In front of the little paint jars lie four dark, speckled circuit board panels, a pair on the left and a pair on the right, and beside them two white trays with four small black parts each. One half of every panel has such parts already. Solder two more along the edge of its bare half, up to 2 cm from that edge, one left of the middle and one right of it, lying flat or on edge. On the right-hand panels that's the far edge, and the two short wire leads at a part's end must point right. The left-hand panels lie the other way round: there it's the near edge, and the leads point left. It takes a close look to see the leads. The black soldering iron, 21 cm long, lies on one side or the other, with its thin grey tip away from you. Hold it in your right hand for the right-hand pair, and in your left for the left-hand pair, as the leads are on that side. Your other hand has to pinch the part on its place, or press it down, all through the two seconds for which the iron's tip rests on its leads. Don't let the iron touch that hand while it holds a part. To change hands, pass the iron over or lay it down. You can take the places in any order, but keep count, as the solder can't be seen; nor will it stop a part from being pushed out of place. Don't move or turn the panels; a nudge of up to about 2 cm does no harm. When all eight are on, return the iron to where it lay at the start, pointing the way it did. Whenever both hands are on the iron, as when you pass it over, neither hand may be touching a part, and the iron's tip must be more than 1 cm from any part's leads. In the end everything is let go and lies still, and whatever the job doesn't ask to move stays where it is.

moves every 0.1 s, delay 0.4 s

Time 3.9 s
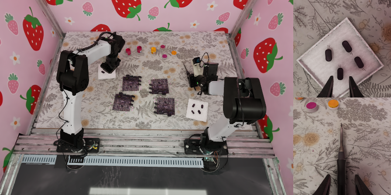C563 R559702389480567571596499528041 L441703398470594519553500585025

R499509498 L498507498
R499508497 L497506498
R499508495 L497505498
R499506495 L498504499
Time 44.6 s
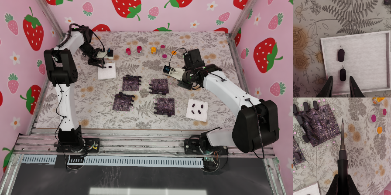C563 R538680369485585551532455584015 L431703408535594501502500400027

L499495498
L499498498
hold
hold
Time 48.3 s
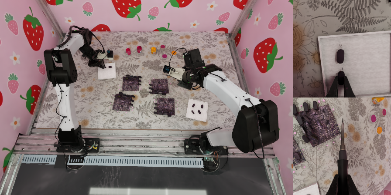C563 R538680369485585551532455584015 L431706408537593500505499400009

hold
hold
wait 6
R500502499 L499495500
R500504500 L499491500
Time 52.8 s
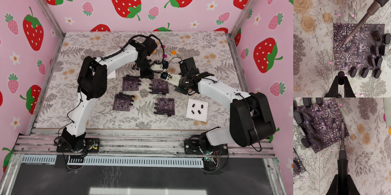C563 R536692369485585551532455584015 L504699383533594501507498400009

L509511506
L508511505
L507512504
L506512503
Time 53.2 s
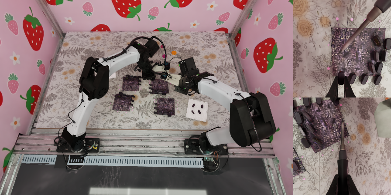C563 R536692369485585551532455584015 L506700383534594501507499400009

L505512502
L505512502
L505512502
L505510501
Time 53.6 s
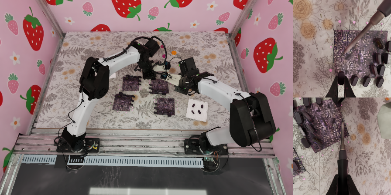C563 R536692369485585551532455584015 L507700383534594502507500400009

L504505501
L504498501
L504494501
L504494501
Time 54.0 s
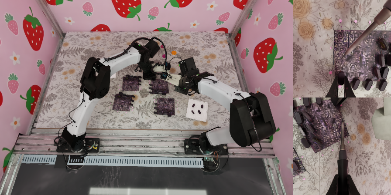C563 R536692369485585551532455584015 L507704384534594501507499400009

L503494501
L502495501
L501498499
hold
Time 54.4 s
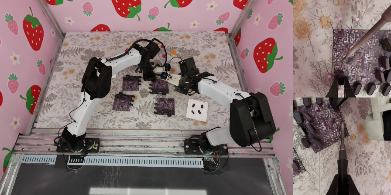C563 R536692369485585551532455584015 L508705384534594501507498400009

hold
R498503499 L499501499
R496505499 L499503500
R496508500 L499506500
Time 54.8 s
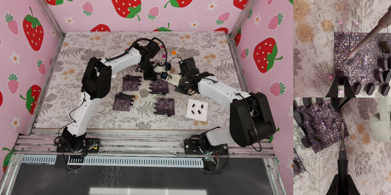C563 R536692369485585551531455584015 L508704384535594501507499400009

R495510500 L499508499
R496507502 L499508499
R495505503 L498510498
R495504504 L497510498
R496504504 L497511497
R497504503 L497512497
R497503503 L497511497
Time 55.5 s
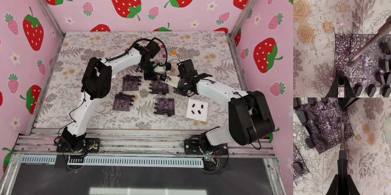C563 R535695368485586550531456585015 L509704385536593502507500400009

R497502503 L497509498
R498502503 L497509497
R499502503 L497509497
R499502503 L497509497
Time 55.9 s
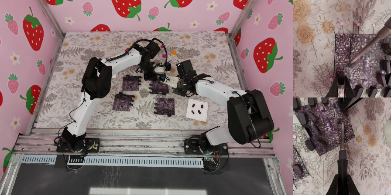C563 R534695368485585550531456584015 L509705385536593502507500400009

R499501503 L497508497
R499500502 L498506498
L499504499
L499503500
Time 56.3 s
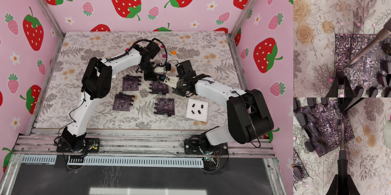C563 R534696368485585551531456584015 L509705384536593502507499400009

L499503500
L499503500
L499503500
L499503500
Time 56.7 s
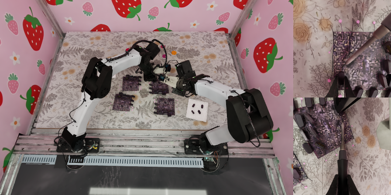C563 R534696369485585551532455583015 L508706384536593502507499400009

L499503500
L499503500
L499503500
L499503500
L499503500
L500503500
L500502499
L500502499
L499502500
L499502500
L499502500
L500502499
L500502499
L500502499
L499502500
L499502500
L499502500
L500502499
L500502499
L500502499
L499502500
L499502500
L499502500
L500502499
L500502499
L500502499
L499502500
L499502500
R500499500 L499502500500499500519
R501497500 L500501499500500500519
R503494500 L499500500500500501515
R505490501 L498499500
R507486500 L498497501
R509482501 L498495501
R510480502 L498488501
R510479504 L498482502
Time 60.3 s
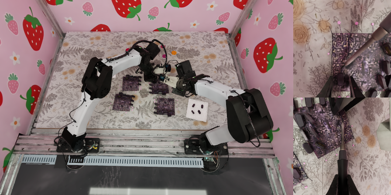C563 R534696369485585551532455584015 L509706384537593501507498400027

R509483503 L498472502
R509486503 L498462502
R509489503 L493453504
R509489503 L487450506503500499500
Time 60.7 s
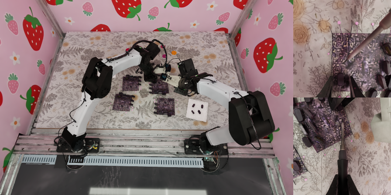C563 R537693368487586550532456584015 L509706384536593500507498400027

R510489504503499501490 L474458508
R511489504503499501490 L462461512503501498500
R512491503 L455462517504502497500
R513492502 L454462516505503495500
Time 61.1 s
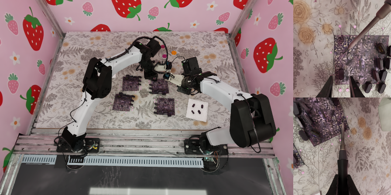C563 R541692368487586549532457584015 L509700384535594499507497400027

R512493501 L459463515506505494500
R511495501501498500490 L462465513506506494500
R508499500 L464467515507506494500
R505502499 L463468514507506494500
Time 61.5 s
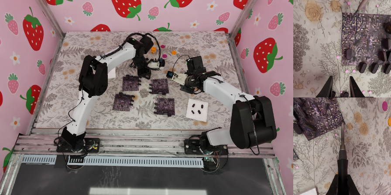C563 R545691369488585550533456583015 L496701389533594497509494401027

R501503499 L462468514507506494500
R499505498 L462468515507506494500
R499503499 L462468515508506494500
R498502500 L461469513507506494500
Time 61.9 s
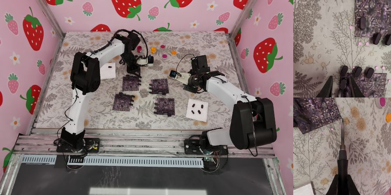C563 R548691370488585551532455583015 L482702393534594495507492401027

R498500501 L461471512506506495500
R498500501 L462471512506506495500
L462473512505506496500
L463475514505506496500
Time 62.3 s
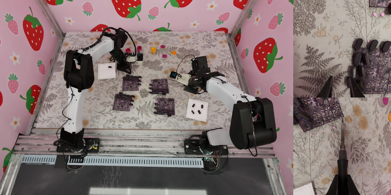C563 R548692369488586550532456584015 L469702399537593496505494400027

L476478509504505496500
L478485506502505497500
L480489503501505497500
L480488505502504497500
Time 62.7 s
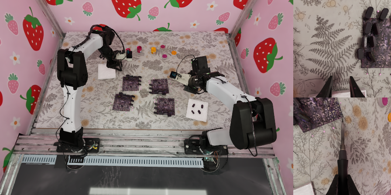C563 R548692369488586550532455584015 L456700404539592498503497400027

L484485504502503497500
L486484503502503498500
L490485504503503498500
L491486503502503498500
